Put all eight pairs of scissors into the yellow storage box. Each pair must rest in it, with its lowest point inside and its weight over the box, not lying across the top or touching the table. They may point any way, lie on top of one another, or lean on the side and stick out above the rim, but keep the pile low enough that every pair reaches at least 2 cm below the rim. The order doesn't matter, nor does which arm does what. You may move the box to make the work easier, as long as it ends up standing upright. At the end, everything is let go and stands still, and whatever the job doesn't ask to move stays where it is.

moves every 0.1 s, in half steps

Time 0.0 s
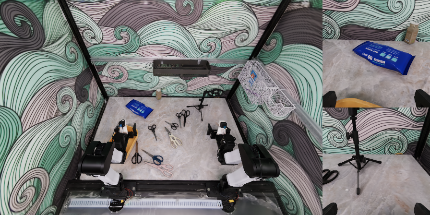C552 R596697366507512599600496494089 L444699368504515599600495496089

L517500498493496499500
L534500495487494500500
L558498494476490502493
L565496494470482500493
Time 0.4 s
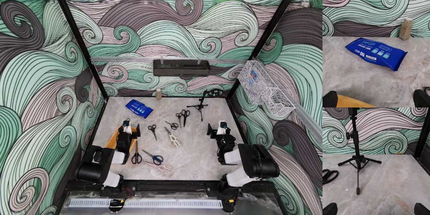C552 R596697366507512599600496494089 L453698367506520598600495495085

L565506494462476500493
L557524487454470502500
L548534483449466503494
L547534477449466503500
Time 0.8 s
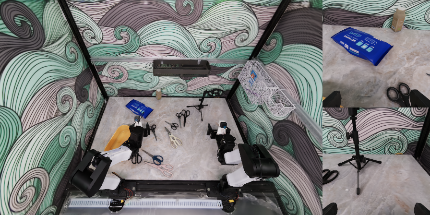C552 R596697366507512599600496494089 L469696367501536593600493502078

L546530475451466502495
L548536474450468504500
L547538470450468504495
L547536470450468504500
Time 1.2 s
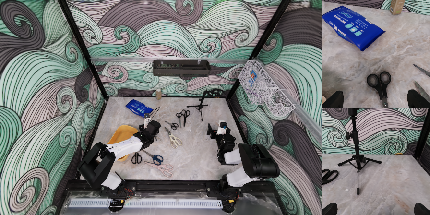C552 R596697366507512599600496494089 L483698366493556583599493513072

L548530467452470503494
L548528467454470502500
L548526463454470500495
L550528462454472500500
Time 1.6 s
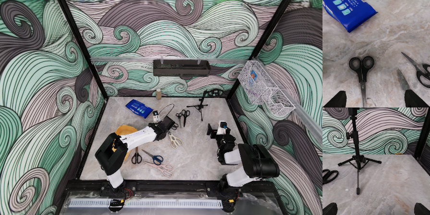C552 R596697366507512599600496494089 L496699364487571569597494524066

L553528460453474498495
L555528459453474498500
L556528456451476497494
L556528456452476496500
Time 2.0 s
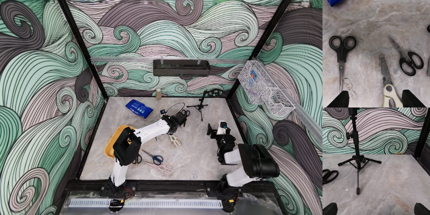C552 R596697366507512599600496494089 L511701363486583554593493535059

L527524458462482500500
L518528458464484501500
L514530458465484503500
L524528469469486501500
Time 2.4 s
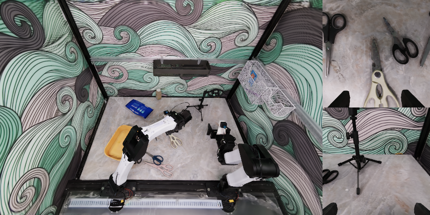C552 R596697366507512599600496494089 L517704361487590542591494542058

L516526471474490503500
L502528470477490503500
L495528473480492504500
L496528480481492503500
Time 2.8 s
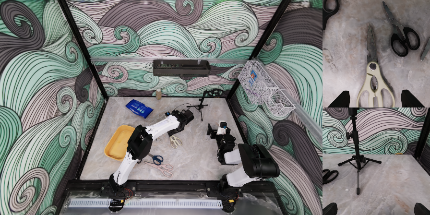C552 R596697366507512599600496494089 L521707359488594533589495546058

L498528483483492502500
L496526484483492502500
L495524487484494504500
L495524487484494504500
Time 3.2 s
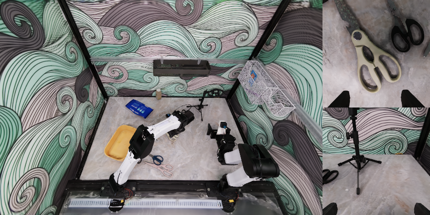C552 R596697366507512599600496494089 L523710358490595528588495547058

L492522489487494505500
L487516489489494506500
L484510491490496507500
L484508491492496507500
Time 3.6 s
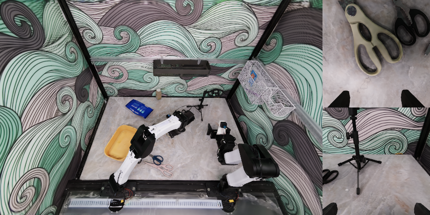C552 R596697366507512599600496494089 L524712357491596526588496548058

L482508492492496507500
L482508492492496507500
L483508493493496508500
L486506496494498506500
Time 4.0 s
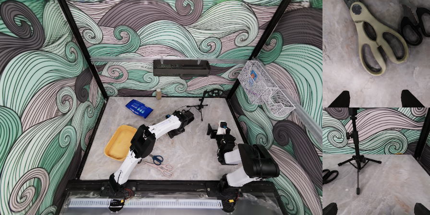C552 R596697366507512599600496494089 L523713356488597523587499549058

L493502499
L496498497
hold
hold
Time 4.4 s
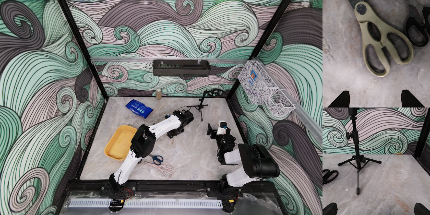C552 R596697366507512599600496494089 L521713356487597522587501550058

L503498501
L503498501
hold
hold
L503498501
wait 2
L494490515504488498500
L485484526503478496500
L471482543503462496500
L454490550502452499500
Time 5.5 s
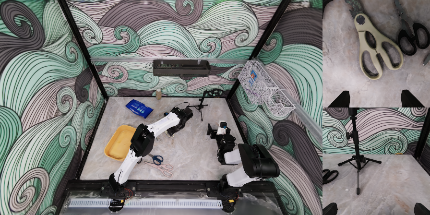C552 R596697366507512599600496494089 L521709360489597524583496556058

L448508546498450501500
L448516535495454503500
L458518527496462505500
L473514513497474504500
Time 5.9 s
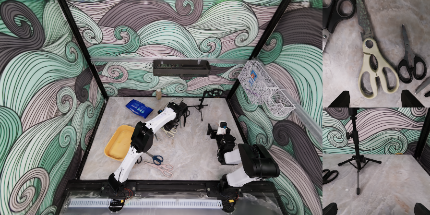C552 R596697366507512599600496494089 L515709369485597521566494575058

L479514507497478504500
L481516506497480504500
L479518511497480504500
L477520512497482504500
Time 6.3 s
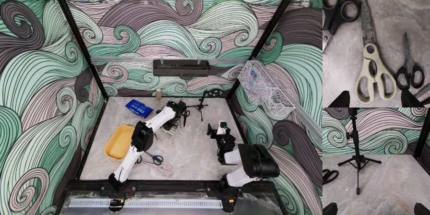C552 R596697366507512599600496494089 L513710371484597520559493580058

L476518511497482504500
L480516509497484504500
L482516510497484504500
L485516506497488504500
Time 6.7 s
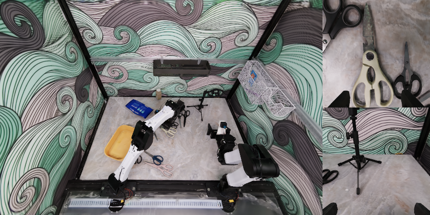C552 R596697366507512599600496494089 L511711373484597519554492584058

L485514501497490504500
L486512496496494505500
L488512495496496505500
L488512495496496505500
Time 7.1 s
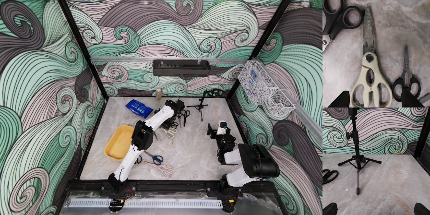C552 R596697366507512599600496494089 L511711374483597519552492585058

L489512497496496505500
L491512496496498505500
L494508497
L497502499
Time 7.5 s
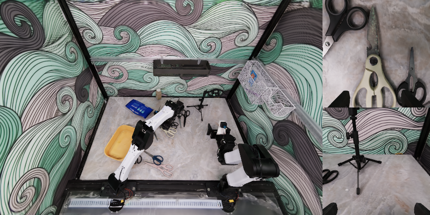C552 R596697366507512599600496494089 L510713373481597517551495586058

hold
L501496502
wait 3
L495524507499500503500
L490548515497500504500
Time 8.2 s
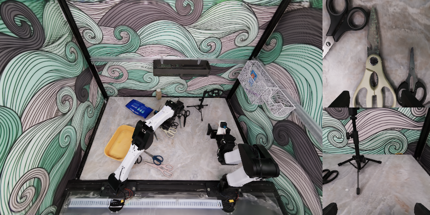C552 R596697366507512599600496494089 L510713373481597517551495586058

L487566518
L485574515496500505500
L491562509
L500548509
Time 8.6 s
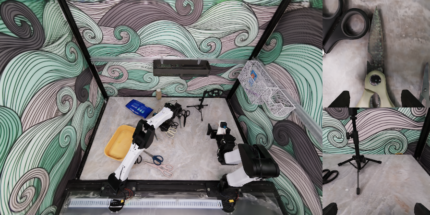C552 R596697366507512599600496494089 L507723375478597513549499587058

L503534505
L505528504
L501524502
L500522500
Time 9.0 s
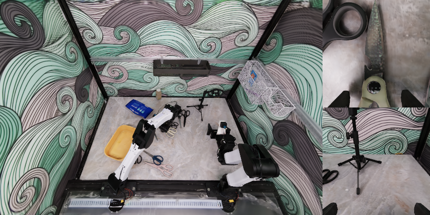C552 R596697366507512599600496494089 L507727375479597513549499587058

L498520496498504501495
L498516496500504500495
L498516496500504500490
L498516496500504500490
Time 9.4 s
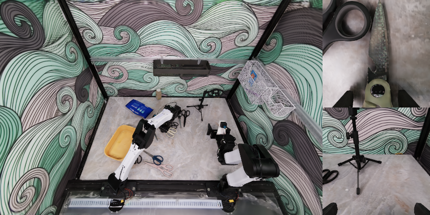C552 R596697366507512599600496494089 L506727374478597513549499587050

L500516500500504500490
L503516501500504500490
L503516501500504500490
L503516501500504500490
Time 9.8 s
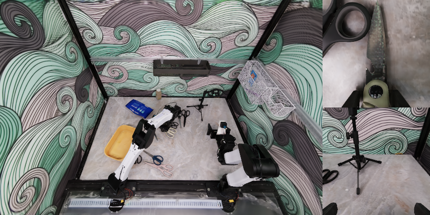C552 R596697366507512599600496494089 L506727374478597513549500587035

L503516501500504500490
L503516501500504500490
L503516501500502500495
L502516499500502500495
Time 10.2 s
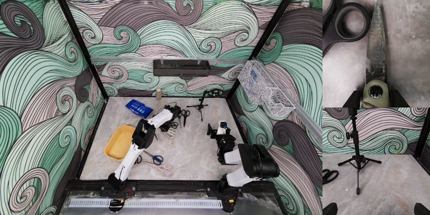C552 R596697366507512599600496494089 L506727374478597513550500587034

L501498497498502501495
L498480496496502502505
L499450498500502500500
L497420499502502499500
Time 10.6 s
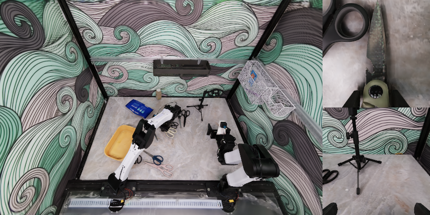C552 R596697366507512599600496494089 L506727374478597513550500587034

L488394495507502496500
L482378492510502493500
L482394492509502495500
L485412494509502495500
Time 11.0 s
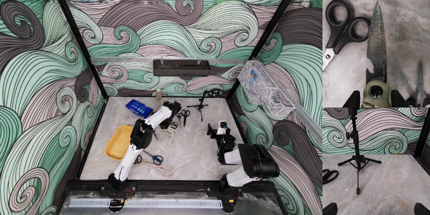C552 R596697366507512599600496494089 L505717374480597515550497587034

L491438496505502497500
L493454495
L493456495
L494456497
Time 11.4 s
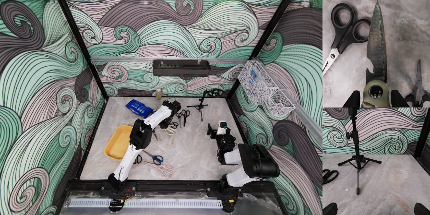C552 R596697366507512599600496494089 L505715374479597515550497586034

L496458497505502497500
L498462501507500496500
L499476503
L499494503
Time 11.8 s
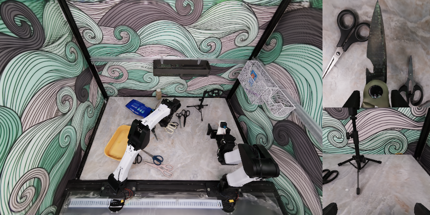C552 R596697366507512599600496494089 L504709374482597518551493586034

L498510501
L500512500
L501512502
L501512502
L501512502
L500512500
L500512500
L500512500
L500510500
L487506493498508501500
L473500487496516502500
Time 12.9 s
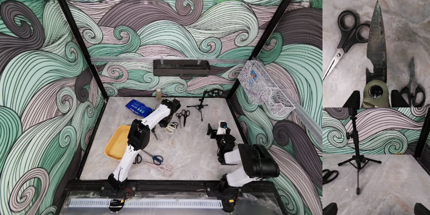C552 R596697366507512599600496494089 L503712373479597516552496586034

L453484476498528501500
L445446478506538494500
L444422480512544489500
L449422486513548486500
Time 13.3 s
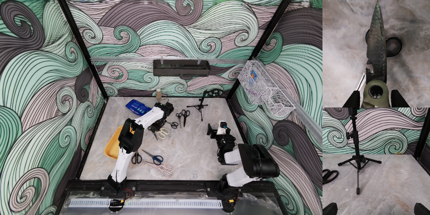C552 R596697366507512599600496494089 L491710366479597515563502577034

L451438485511550487500
L450456479507552492500
L450460475505554493500
L450458475507554492500
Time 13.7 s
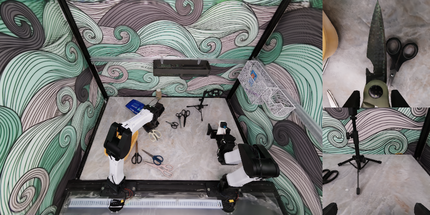C552 R596697366507512599600496494089 L480707362482597519577502564034

L451456477507554492500
L448458476507554492500
L450462475507556492500
L449466473507556492500
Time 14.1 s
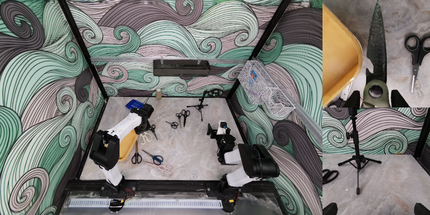C552 R596697366507512599600496494089 L468703356487597521589501546034

L449468473507556492500
L449470473507558492500
L452472474508558493500
L451476472508558493500
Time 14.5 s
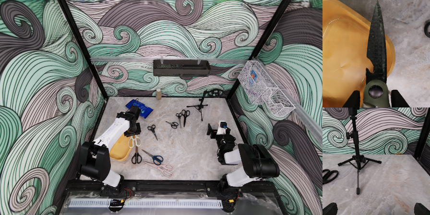C552 R596697366507512599600496494089 L456701350493597522596501526034

L451478472508560493500
L449480473508560493500
L452488474509560495500
L455498472509562495500
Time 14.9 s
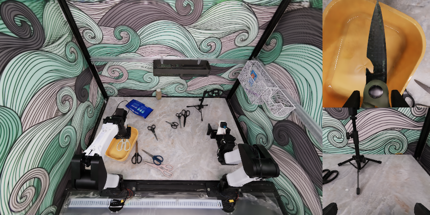C552 R596697366507512599600496494089 L441701343498598522600502503034

L466518475509562495500
L475534486511562494500
L494550501513560495500
L506556515515556494500
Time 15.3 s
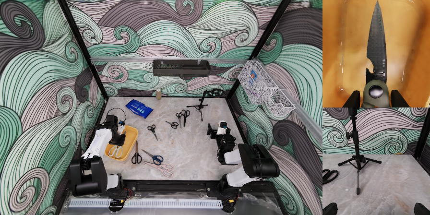C552 R596697366507512599600496494089 L435710336503598517598501479034

L516532525518542495500
L517530532519528492500
L515530533519516492500
L513540527514510492500
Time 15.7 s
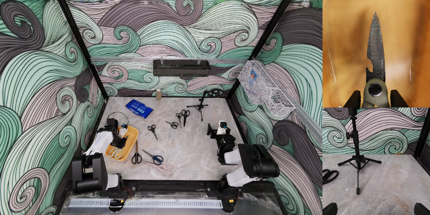C552 R596697366507512599600496494089 L435717337506598519595501468031

L513526525512508493500
L512518523512506493505
L512514523512506493500
L513518520512506493505
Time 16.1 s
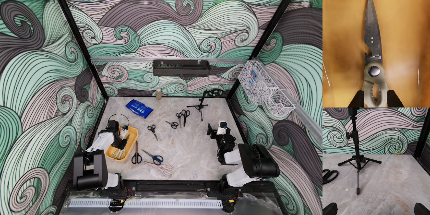C552 R596697366507512599600496494089 L435721338506598520594501467025

L512518518510506493505
L512512518510506493500
L513508520510504493505
L514510517510504493500
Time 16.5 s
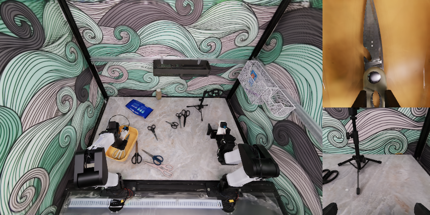C552 R596697366507512599600496494089 L435724338506598521594501467019

L512516514508504493505
L513516511508504493505
L512516509506504494532
L508516507504504495534
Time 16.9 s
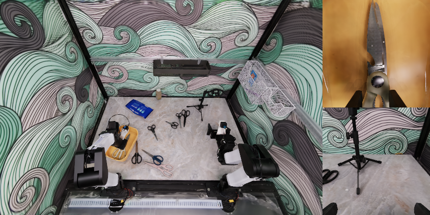C552 R596697366507512599600496494089 L435724340506597524594503467038

L513516500502504495519
L514512497501504493500
L513498507505504493500
L511494512506504494500
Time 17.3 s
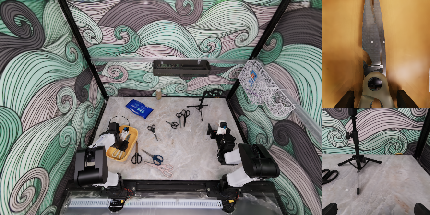C552 R596697366507512599600496494089 L435726339507597522594501467048

L510494510504504495500
L508496507
L505496504
L502496504
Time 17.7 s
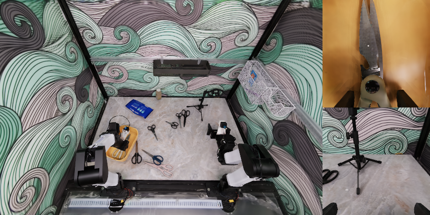C552 R596697366507512599600496494089 L436726339509597523594499466048

L499498503
L499498503
L499498503
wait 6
L499480503
L499464503
